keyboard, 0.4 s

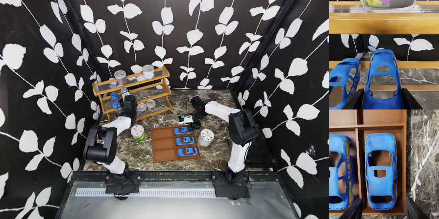R 176 811 475, -34 94 -6, -8 4 100, 57. L -249 668 612, -38 26 89, 92 0 39, 50. Camera 873, 1 79 61, 100 -1 0

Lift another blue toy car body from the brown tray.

R> d1 f16 s2 L> a1 f13 s1 x42
